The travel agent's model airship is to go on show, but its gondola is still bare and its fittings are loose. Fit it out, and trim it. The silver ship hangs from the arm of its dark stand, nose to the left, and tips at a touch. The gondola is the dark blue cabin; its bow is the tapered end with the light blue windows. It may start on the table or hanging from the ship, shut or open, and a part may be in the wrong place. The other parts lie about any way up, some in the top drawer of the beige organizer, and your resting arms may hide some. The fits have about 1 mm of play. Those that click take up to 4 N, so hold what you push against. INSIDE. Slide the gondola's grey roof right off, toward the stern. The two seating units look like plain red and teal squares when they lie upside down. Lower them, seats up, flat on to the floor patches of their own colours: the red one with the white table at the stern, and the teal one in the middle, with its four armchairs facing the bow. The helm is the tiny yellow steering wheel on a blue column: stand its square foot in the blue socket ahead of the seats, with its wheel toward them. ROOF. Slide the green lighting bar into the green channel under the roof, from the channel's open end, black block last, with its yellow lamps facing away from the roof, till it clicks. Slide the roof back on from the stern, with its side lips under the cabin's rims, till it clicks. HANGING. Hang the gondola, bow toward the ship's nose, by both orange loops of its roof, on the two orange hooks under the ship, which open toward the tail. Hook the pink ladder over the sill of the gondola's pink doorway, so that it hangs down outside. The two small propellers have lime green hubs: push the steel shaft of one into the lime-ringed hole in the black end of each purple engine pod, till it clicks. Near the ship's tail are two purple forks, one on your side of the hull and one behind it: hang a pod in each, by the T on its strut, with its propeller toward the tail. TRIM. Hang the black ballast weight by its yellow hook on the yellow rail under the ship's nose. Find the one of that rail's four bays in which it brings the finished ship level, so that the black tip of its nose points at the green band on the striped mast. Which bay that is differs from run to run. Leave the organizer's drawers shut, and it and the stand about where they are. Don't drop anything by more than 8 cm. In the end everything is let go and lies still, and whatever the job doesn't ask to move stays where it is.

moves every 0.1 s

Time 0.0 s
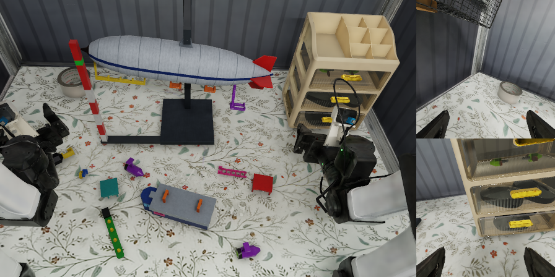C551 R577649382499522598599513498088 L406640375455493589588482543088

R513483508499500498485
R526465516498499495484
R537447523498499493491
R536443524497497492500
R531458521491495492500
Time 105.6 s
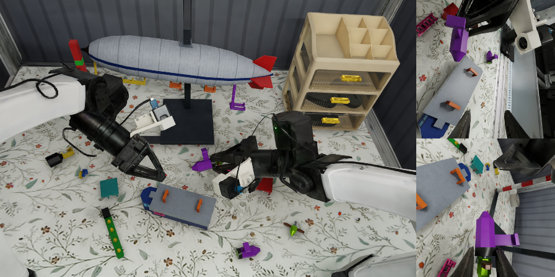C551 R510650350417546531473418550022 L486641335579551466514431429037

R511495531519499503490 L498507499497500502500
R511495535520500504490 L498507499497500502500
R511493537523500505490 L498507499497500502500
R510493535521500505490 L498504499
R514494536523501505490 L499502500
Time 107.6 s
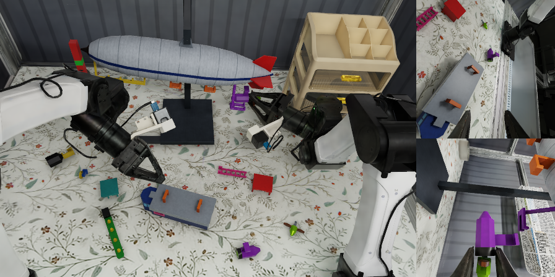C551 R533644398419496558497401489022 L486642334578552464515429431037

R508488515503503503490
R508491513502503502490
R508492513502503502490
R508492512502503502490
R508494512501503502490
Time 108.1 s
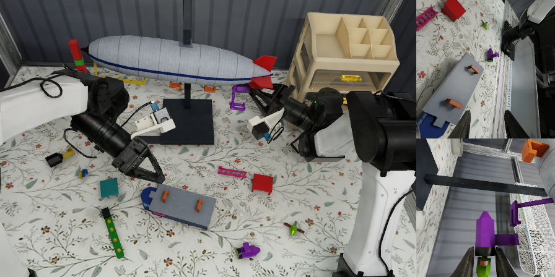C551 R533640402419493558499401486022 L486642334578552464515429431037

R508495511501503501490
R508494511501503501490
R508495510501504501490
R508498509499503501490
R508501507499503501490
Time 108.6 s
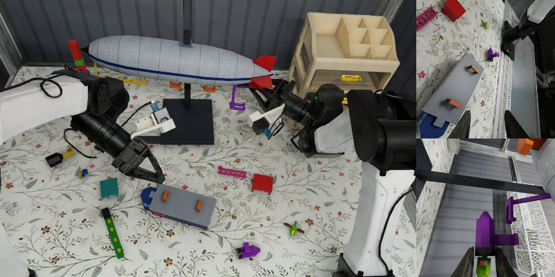C551 R534638404419491558499401484022 L486642334578552464515429431037

R508502507499503501490
R508502506499503501490
R507502506499503501490
R506501505499503501490
R504500504
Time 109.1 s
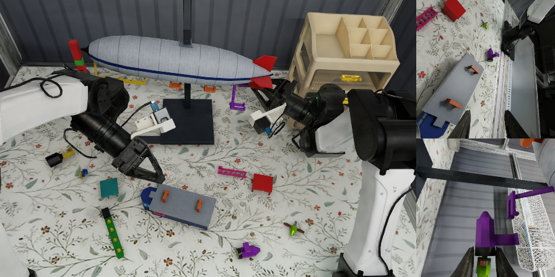C551 R535638405420491559500401485022 L486642334578552464515429431037

R502500502
R502500502
hold
hold
hold
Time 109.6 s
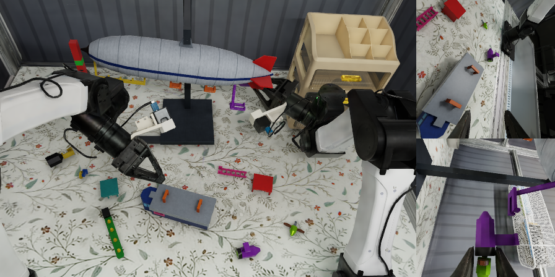C551 R536638406421491561500401485022 L486642334578552464515429431037

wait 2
R496498498
R493497496
R491496495
R490495493
R489494492
R488493491
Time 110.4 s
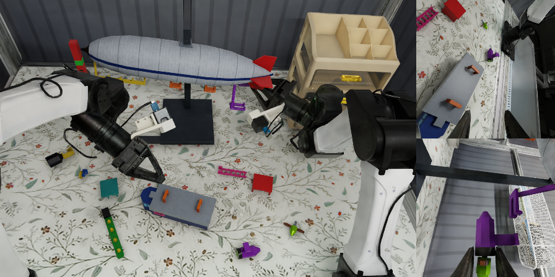C551 R534639406422491561500401486022 L486642334578552464515429431037

R488491490
R489489490
R491489491
R493489493
R495491493
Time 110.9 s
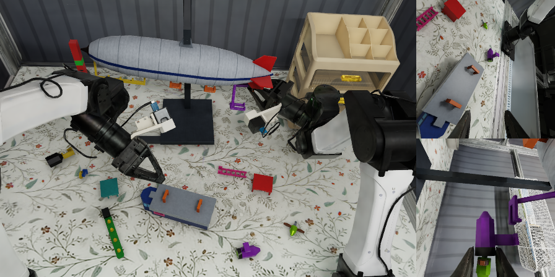C551 R533638405422491562501401487022 L486642334578552464515429431037

R495491493
R495491493502498499490
R495491493502498499490
R495492494502498499490
R496495495
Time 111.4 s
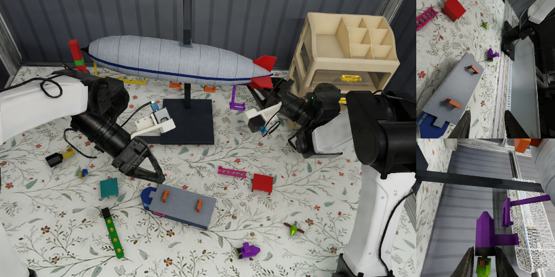C551 R532636404421491561501401486022 L486642334578552464515429431037

R498499497
R499502498
R500502499
hold
hold
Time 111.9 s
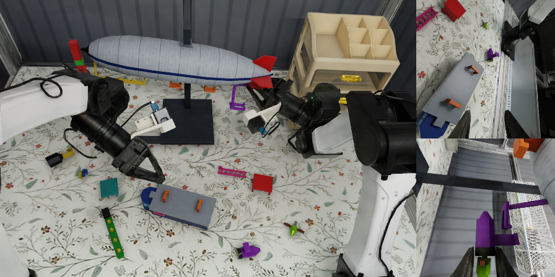C551 R531636403421491560500401486022 L486642334578552464515429431037

hold
hold
hold
R499500501
R498499500
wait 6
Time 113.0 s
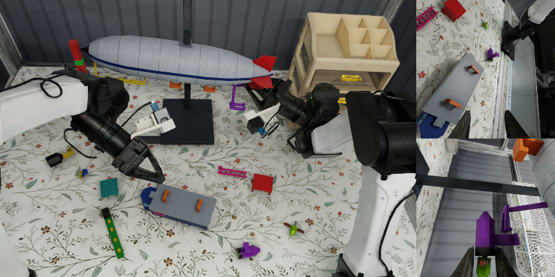C551 R531636403420491560500401486022 L486642334578552464515429431037

hold
hold
hold
R499500501
R497500500
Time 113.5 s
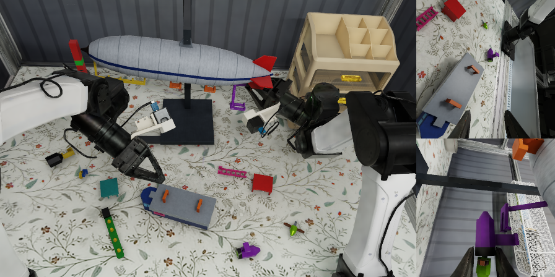C551 R531636403421491560500401486022 L486642334578552464515429431037

R496500500
R495499500
R496499500
R496499501
R495498501
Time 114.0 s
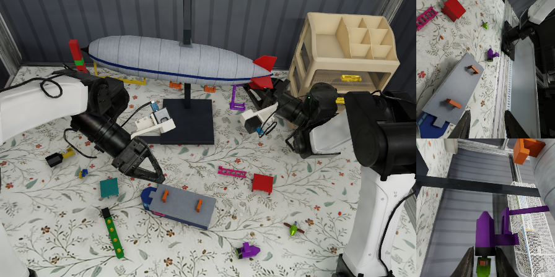C551 R529636403421491560500401486022 L486642334578552464515429431037

R494498501500499500490
R492498501
R491498501
R490497501
R489497501
R492496501
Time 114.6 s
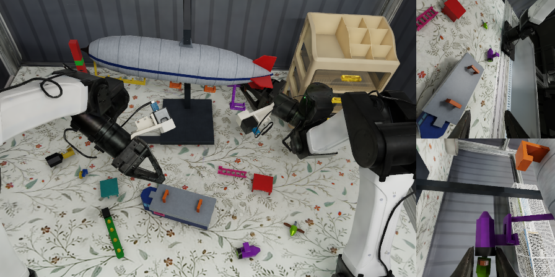C551 R527636403421492560500401487022 L486642334578552464515429431037

R494495501
R493494501
R493494501
R495494501
R497494502
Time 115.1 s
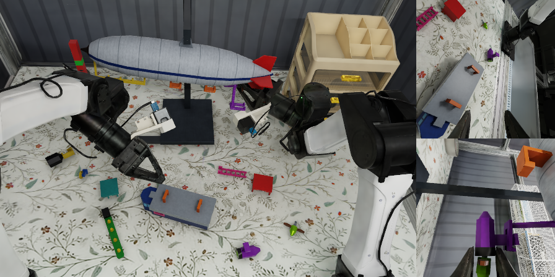C551 R525637402421493560500401488022 L486642334578552464515429431037

R498494502
R498494502
R498494502
R499494501
R499497501
R500497501
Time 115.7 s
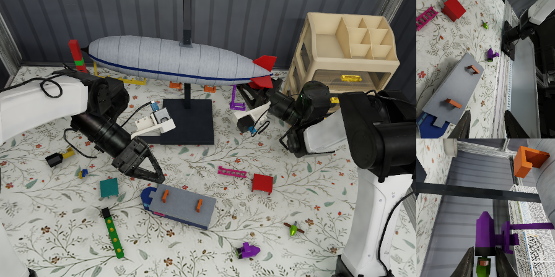C551 R525635403420492560500401486022 L486642334578552464515429431037

R500498501
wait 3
R500501501500499500490
R500502501
R499504501
R500507501500499500490
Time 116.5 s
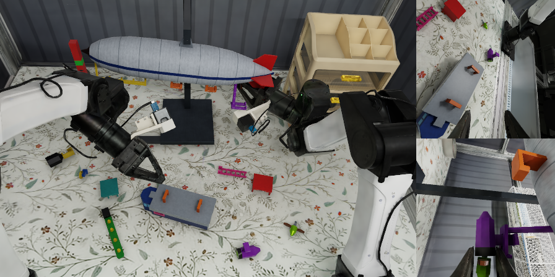C551 R524635403419491558500401485022 L486642334578552464515429431037

R500508501
R500507501
R500507501
R500507501
R500507501
R500507501
R501506501
R501506501
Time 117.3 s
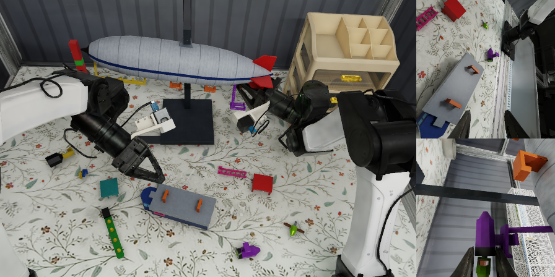C551 R524635403418490557500401484022 L486642334578552464515429431037

R501505501
R501504500
R500503500
R500503500
R501503500
R501503500
R501503500
R500503500
R501503500
R500503500
R501503500
R500503500
R501503500
R500503500
R500502500
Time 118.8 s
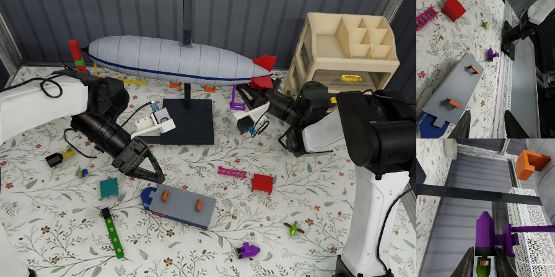C551 R524636403419491558500401485022 L486642334578552464515429431037

hold
hold
hold
hold
R500500500500500500514
R500500500500500500511
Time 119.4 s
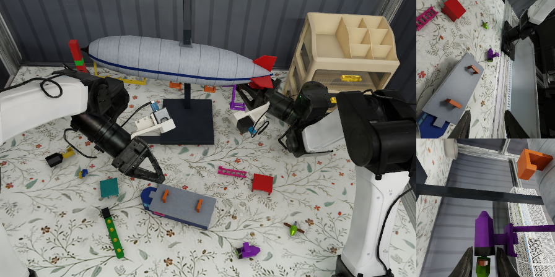C551 R524636403419491558500401486028 L486642334578552464515429431037

R500500500500500500508
hold
hold
hold
hold
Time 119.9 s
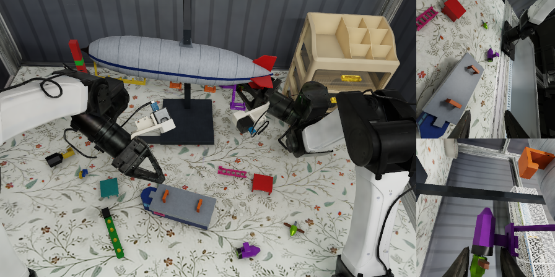C551 R524637403419492558500401486033 L486642334578552464515429431037

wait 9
R504500496 L509508492505500499505
R508500494 L519516483510500499505
R508499493 L521514483512500499500
R512497493 L526508484521500498500
R514494492 L526506490527498498500
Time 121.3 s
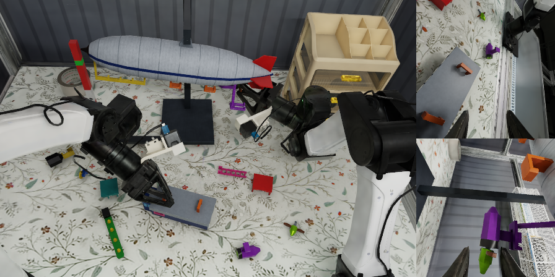C551 R526639401419493558500401488033 L491650324576555466514434426042

R520493486 L527508487530497499500
R525491482504500500500 L530506489532496500500
R519487486505500500500 L538503496532495499500
R510482492506499500500 L542501501530493499500
R501480496506499500500 L539498507525493498500
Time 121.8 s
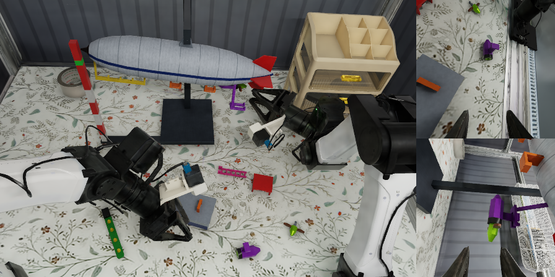C551 R534642397419494559500401489033 L501657311572566480512460409042

R500482497505499500500 L540497508525492497500
R500483498505499500500 L539496508524492497500
R500484498504500500500 L539497506523492497500
R500487499503500500500 L530496509517493497500
R500492499 L526496512515493497500
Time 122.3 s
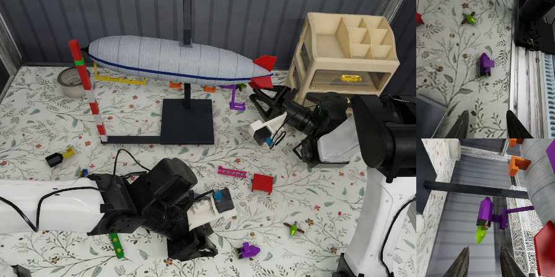C551 R533637396419492558500401485033 L513660307570571495514480403042

L524494512514493496500
R500502501 L525492509514494496500
R500502501 L526489506513496495500
R500502501 L524487508511496494500
R500502501 L523485510510496493500
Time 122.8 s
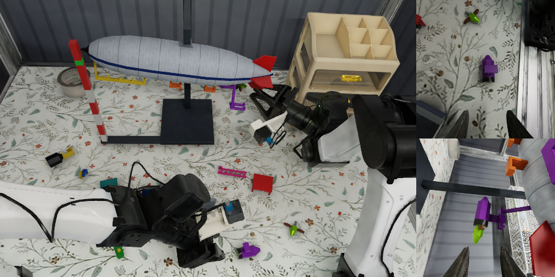C551 R533637396419491558500401485033 L516664307568573504516490402042

R500502501 L523483510510496493500
R500502501 L524482508510497493500
R500502501 L524482507509497493500
L522482508508497493500
L519482509507497493500
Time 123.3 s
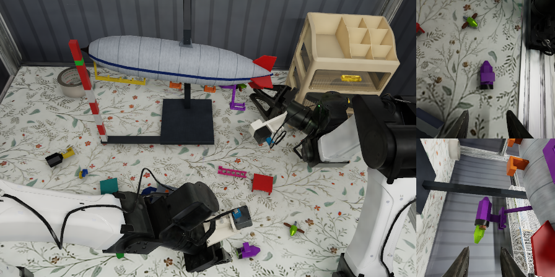C551 R533637396419492558500401486033 L519665306567573508516495401042

L517482510506497493500
L516482509505497492500
L516482508505498492500
L515482507505498493500
L514482507504498493500
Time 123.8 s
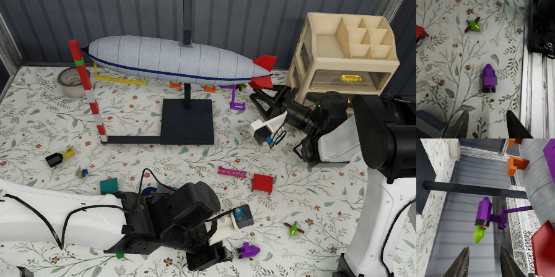C551 R533637396419492558500401486033 L521664307569572510517497402042

L513484506504498494500
L509488505502498495500
L505494502501499497500
L501498501
hold
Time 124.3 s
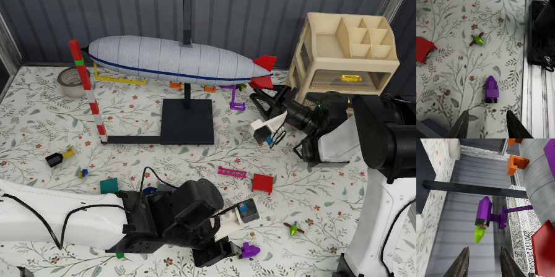C551 R534637397419492558500401486033 L524660309572568513519499402042

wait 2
L503505499
L506508498
L509511498500501501500
L507508498
L507505499
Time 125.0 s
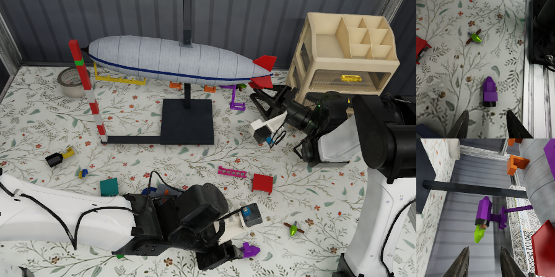C551 R534637397419492558500401486033 L525663308571569512518499402042

L508503500
L509505499
L508507499
L508508499501500500500
L506505500
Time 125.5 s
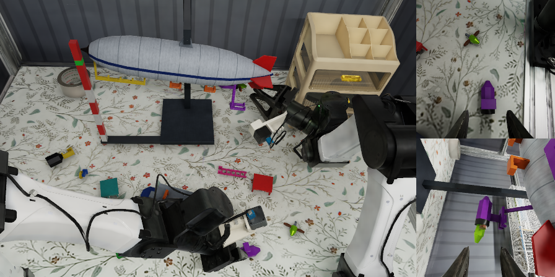C551 R534637397419492558500401486033 L528665307571569512518499402042

L504503500
L503500501
L502500501
hold
hold
hold
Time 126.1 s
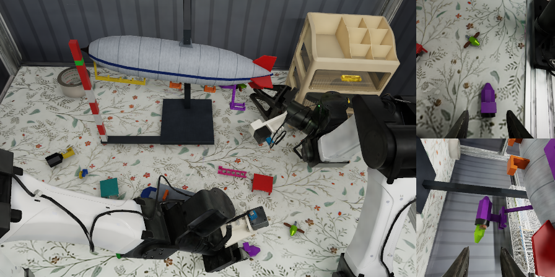C551 R534637397419492558500401486033 L529665308572568513518500402042

hold
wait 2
L502502500
L504504500
L504505500
L505505500
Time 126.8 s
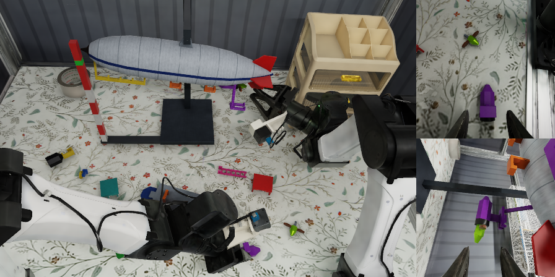C551 R534637397419492558500401486033 L530667308571569513518500402042

L506504501501500499500
L505503501
L503501501
hold
hold
